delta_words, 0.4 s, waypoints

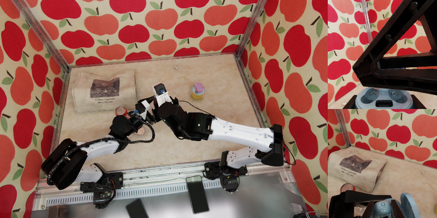R -39 646 401, -45 31 84, 88 -3 48, 20. L -32 704 413, 78 -24 58, 61 14 -78, 59. Camera 977, -2 88 48, 100 2 0

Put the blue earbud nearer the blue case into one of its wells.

R right 6 down 12 away 8 tipaway 0 close 3 L down 2 tipnear 1 close 15
